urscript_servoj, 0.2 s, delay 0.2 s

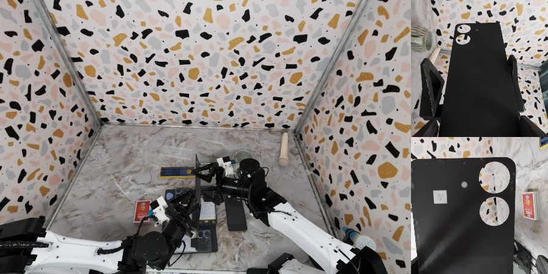R joints 30 66 39 9 -42 80, 242 -32 237, 27 93 -24, -11 -22 -97, 105. L joints -84 76 31 47 -55 -102, 170 -21 253, 87 -49 3, 9 22 97, 78. Camera -99 -40 831, 68 -1 -74, 1 -100 3
servoj([0.5296, 1.1591, 0.6755, 0.1534, -0.7355, 1.3917]) # right
rq_move(0) # right
servoj([-1.4678, 1.3286, 0.5364, 0.8190, -0.9550, -1.7854]) # left
rq_move(65) # left

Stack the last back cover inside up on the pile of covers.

servoj([0.5286, 1.1560, 0.6801, 0.1582, -0.7385, 1.3921]) # right
servoj([-1.4679, 1.3325, 0.5321, 0.8091, -0.9612, -1.7835]) # left
rq_move(92) # left
